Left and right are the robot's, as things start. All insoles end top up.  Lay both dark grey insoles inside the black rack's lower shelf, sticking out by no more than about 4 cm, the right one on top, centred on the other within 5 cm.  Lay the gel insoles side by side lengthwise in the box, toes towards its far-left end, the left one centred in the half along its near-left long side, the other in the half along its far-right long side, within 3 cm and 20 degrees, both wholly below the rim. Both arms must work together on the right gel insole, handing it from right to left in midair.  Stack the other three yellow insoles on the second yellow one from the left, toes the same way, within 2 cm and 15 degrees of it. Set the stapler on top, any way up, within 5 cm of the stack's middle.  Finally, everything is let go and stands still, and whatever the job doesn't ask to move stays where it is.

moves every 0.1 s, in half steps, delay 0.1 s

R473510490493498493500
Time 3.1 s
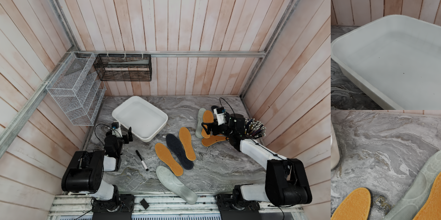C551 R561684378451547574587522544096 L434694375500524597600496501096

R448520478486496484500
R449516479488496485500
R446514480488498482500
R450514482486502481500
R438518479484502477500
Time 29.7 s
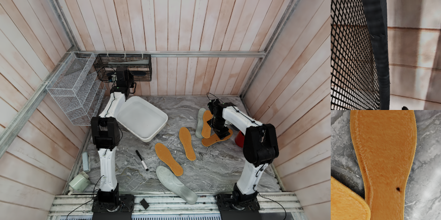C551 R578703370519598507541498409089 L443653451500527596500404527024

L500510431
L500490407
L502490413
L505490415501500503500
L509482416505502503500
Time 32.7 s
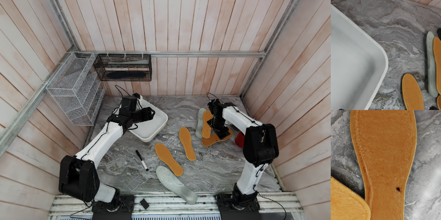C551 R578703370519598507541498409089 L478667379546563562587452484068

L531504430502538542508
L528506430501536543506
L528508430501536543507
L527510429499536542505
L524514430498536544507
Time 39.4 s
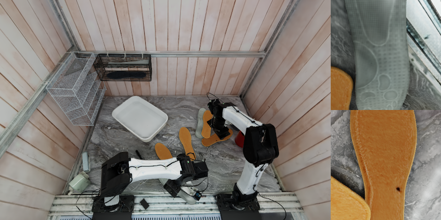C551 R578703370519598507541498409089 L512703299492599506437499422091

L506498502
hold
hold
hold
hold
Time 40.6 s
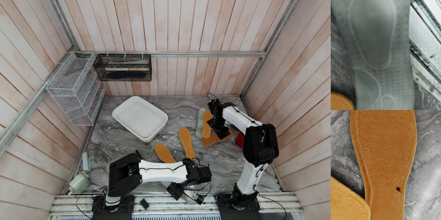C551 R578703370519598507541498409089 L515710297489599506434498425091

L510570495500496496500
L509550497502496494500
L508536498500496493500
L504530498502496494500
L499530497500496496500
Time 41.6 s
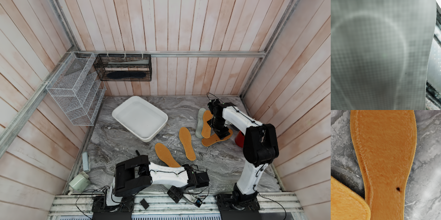C551 R578703370519598507541498409089 L516722297491599507434499425091

L495522497498496499460
L489520495497496501460
L487520494496496502460
L487520494496496502460
L487520494496496502460
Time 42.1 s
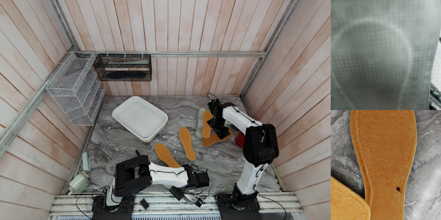C551 R578703370519598507541498409089 L517722297492599508434501425065

L488494490
L485468486
L480426483
L478386479
L469370515498496496490
L450378551498496496490
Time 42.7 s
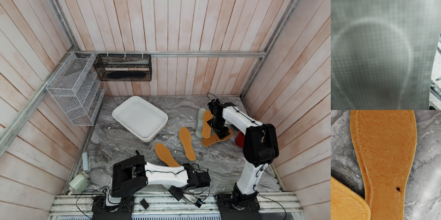C551 R578703370519598507541498409089 L516714296491599508434499425065

L432418573
L426450578497498505490
L436464570
L453474546
L455474547
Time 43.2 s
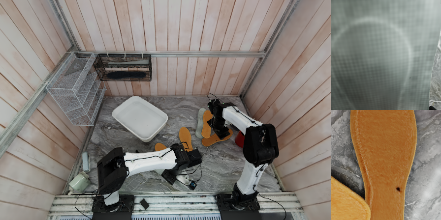C551 R578703370519598507541498409089 L506700310491599506437499422065

L454472553
L446468565
L456470553
L460468550
L461464556502504497490
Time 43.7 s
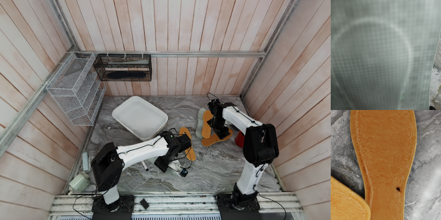C551 R578703370519598507541498409089 L498698322489599505437497422065

L458460565503504495490
L464464555
L464466553502504497490
L460468555501506498490
L455466566501506498490
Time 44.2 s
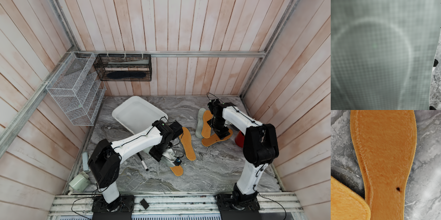C551 R578703370519598507541498409089 L491693333490599505437498422065

L461476553
L460490550
L458500554497506501490
L455500566
L462498554
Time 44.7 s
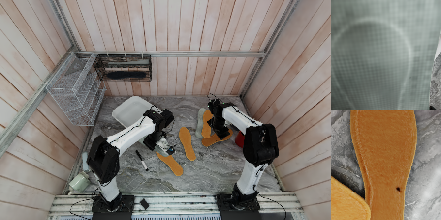C551 R578703370519598507541498409089 L483690346491599506437499422065

L465500554
L466502557
L462504570
L466504557
L465504554
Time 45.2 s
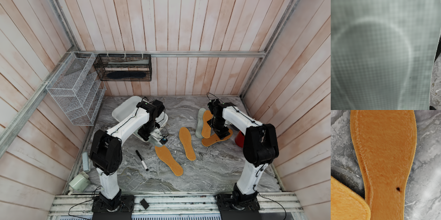C551 R578703370519598507541498409089 L475691359491599506438499422065

L466504557
L462504570
L464504555
L465506551498502499490
L464504553
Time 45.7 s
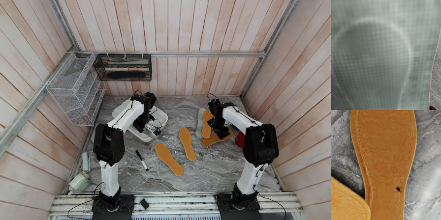C551 R578703370519598507541498409089 L467692372490599507437499422065

L461504563
L465506551
L467506540
L476504530
L479504529
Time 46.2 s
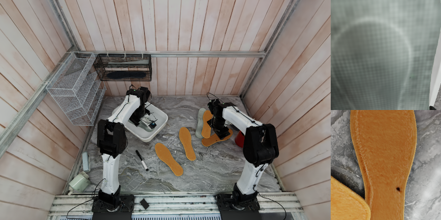C551 R578703370519598507541498409089 L460693384490599507437499422065

L479504525
L481506519
L486504515
L488504511
L489502510
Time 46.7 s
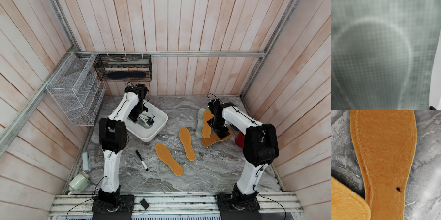C551 R578703370519598507541498409089 L457693390490599507436499423065

L489504510
L488504511
L493504507
L495504504496498495490
L498504499496498495490
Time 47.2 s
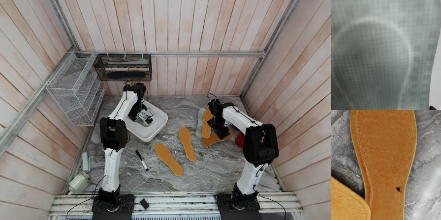C551 R578703370519598507541498409089 L455693392490599507436499423065

L499502497
L500502496
L499502497
hold
hold
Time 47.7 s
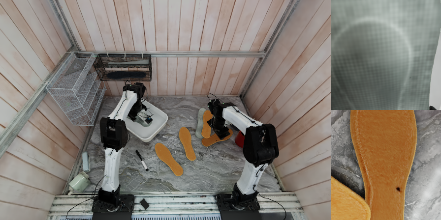C551 R578703370519598507541498409089 L455694392491599506436499423065

hold
hold
hold
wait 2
R512526503 L500528500
R525554509 L501558498
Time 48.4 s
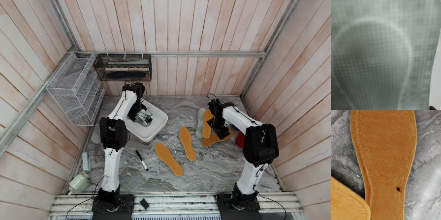C551 R578703370519598507541499409089 L455694392492600505437499423065

R525554509 L500558500
R521564511 L503558507506498499490
R512574515 L504554519514498497490
R508574510 L505556515511498498490
R506572506 L505552515511498498490
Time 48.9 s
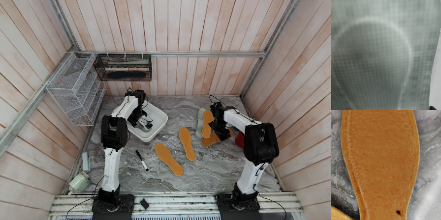C551 R582711371519598507540499409089 L454709389491600500437494423065

R503564509 L506548520514498497490
R500554507 L505548518512498496490
R501550503 L504544512508498498490
R503544499 L503526514508498498490
R502540497 L502516511508498498490
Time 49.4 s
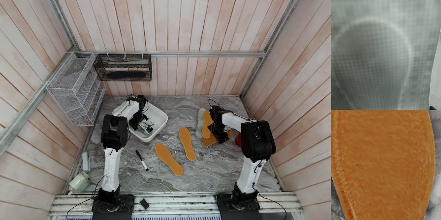C551 R582719371519598508541500409089 L455718391492600504437498423065

R503542495 L502514504504498500514
R503542492 L500510500503498499513
R503536492 L500506500503498499512
R502530494 L500506500
R500526496494496501460 L501480498
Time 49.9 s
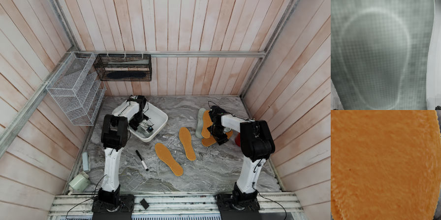C551 R582722371519598509541500409089 L455719391492600505437499423076

R503526492494496501460 L502448501
R503526492494498501460 L501418503
R502526489493498500460 L502394504
R503526488493500500460 L501388498
R503526488493500500460 L496388481502486494500
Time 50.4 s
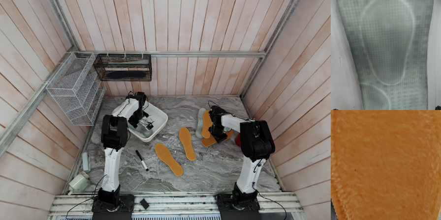C551 R582722372519598510542501409060 L455709394493599508437501422076

R503526488493500500490 L491390466503474488500
R503524488493500500490 L491416466502476489500
R504510491493496500490 L487428468508470484495
R504494493493492500490 L488446466510464480495
R505492492493482500490 L488460464512456474493
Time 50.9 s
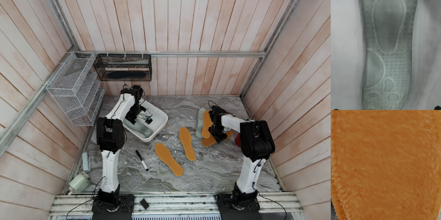C551 R582722372519598510543501410060 L454697390497600509447506415074

R505490492496474500490 L490462475518452471500
R505468492496470500490 L492464483523450472495
R502448489497468501490 L495466490526450471500
R494420491499472502490 L497468493526454471495
R489396495503478502490 L497470498526456471500
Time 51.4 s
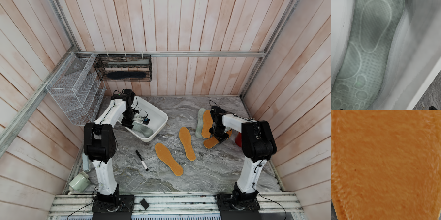C551 R583719369518598508556496418060 L450695381508599515478516404065

R486398503504486500490 L500470504522464476500
R469420499504478500490 L498470503522462476500
R453444488502468501490 L498470499524458475500
R435466482500458500490 L497472491521454471494
R432472484502456501490 L498468492521452468494
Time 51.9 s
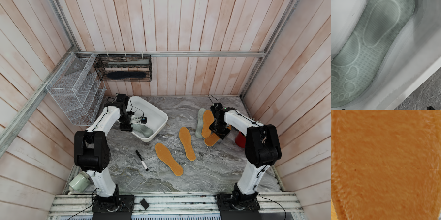C551 R579709369516598511566497425060 L448694377514596524501524403062

R430478486503456502490 L504466498520452465494
R433484485503456502490 L508468498518452461500
R432484487505456503490 L514468497513454461500
R433484490505454503490 L518468498510456459500
R431482493507454504490 L525468497507458457500
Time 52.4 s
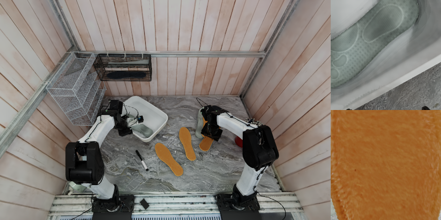C551 R567709365513598511584495446060 L447693371523592533534524409055

R429482495508454505490 L528470497503460454500
R428484494508456505490 L533472497498464451500
R428484494508456505490 L537470498497466450500
R427484495508456505490 L542470498493468448500
R427486495506454506490 L545470496493472448500
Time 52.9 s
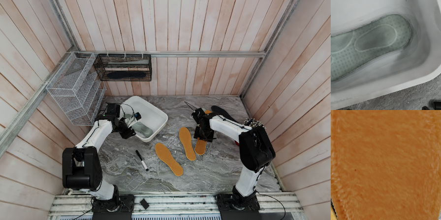C551 R554709362509599515596496472060 L452693368537586535559507419055

R427488495506454506490 L547468497493472448500
R427490498506456506490 L545468496492474447500
R430490502506460506490 L547468497492474447500
R433492504506462506490 L546466499492474447500
R442490508506470506490 L546466499493474448500
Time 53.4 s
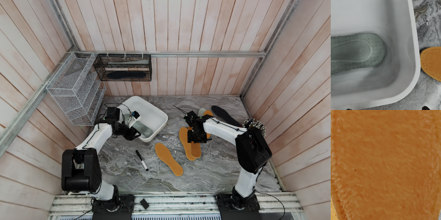C551 R543710359504599516600496498060 L459692365555577533570479432055

R450490508506474506490 L545462500494474446500
R457488511506480506490 L545460500494476446500
R460490510506482506490 L546458503496476447500
R467488510506488506490 L547458504496476447500
R472488510506492506490 L547458504496476447500
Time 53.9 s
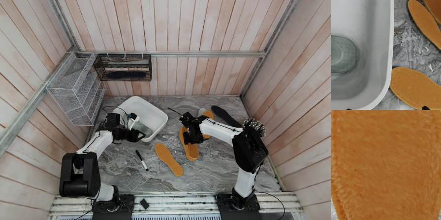C551 R537710358501599516599497512060 L466693361570562536571448452055

R475488513506494506490 L547456504496476447500
R477488514506496506490 L546452506498476448500
R478488512506496506490 L545450508499476447500
R482490510504496505490 L544448509499476447500
R490494505 L544446509500476448500
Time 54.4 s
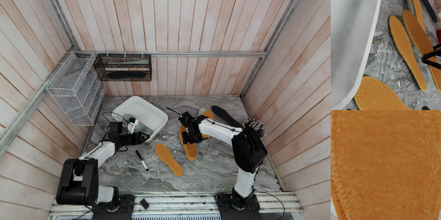C551 R536709359499598518599498514060 L473693358578548541561426471055

R495496504 L543442511501476446500
L542438513503474447500
L538436515503472447500
L534438517503470447500
L531442518502468449500
